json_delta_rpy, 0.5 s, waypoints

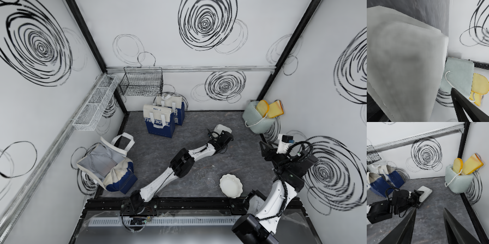R 241 -373 288, 96 13 -27, 9 -98 -17, 50. L 446 -258 44, 73 -45 -52, 44 -28 86, 80. Camera -121 60 900, 64 0 -77, -1 -100 0

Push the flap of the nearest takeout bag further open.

{"right": {"position": {"x": 0.0, "y": 0.2, "z": 0.1}, "grip": 0.55}, "left": {"position": {"x": -39.8, "y": 29.2, "z": 8.9}, "rotation": {"roll": 0.4, "pitch": 0.5, "yaw": -0.4}, "grip": 0.88}}
